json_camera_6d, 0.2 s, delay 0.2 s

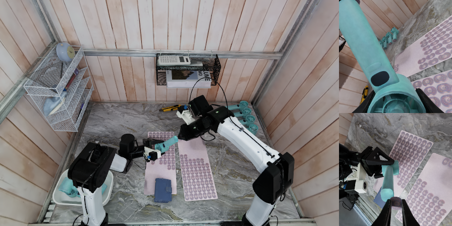R 54 105 800, -53 41 74, 77 -13 62, 19. L -38 173 896, 93 -11 35, 8 99 10, 53. Camera 896, 3 -64 -76
{"right": {"position": [0.054, 0.105, 0.800], "rotation": [-0.355, -0.901, 0.249, 0.771, -0.132, 0.624], "gripper": 0.019}, "left": {"position": [-0.038, 0.173, 0.896], "rotation": [0.360, 0.063, -0.931, 0.080, 0.992, 0.098], "gripper": 0.053}}

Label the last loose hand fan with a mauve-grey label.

{"right": {"position": [0.051, 0.099, 0.785], "rotation": [-0.362, -0.909, 0.209, 0.744, -0.146, 0.652], "gripper": 0.016}, "left": {"position": [-0.034, 0.170, 0.891], "rotation": [0.321, 0.117, -0.940, 0.066, 0.987, 0.146], "gripper": 0.012}}
